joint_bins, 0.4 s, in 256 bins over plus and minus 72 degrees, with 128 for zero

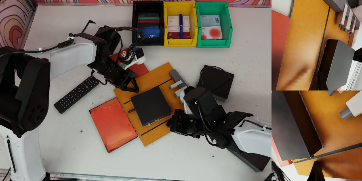R joints 40 86 29 0 -16 53, 213 -68 19, 24 56 -79, -8 -80 -59, 0. L joints -24 123 83 -46 40 15, 328 46 35, -21 -61 -77, -55 -57 61, 0. Camera 18 3 696, 42 6 -91, 2 -100 -5

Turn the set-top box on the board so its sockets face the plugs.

123 130 132 126 126 124 0 128 123 119 132 128 128 0
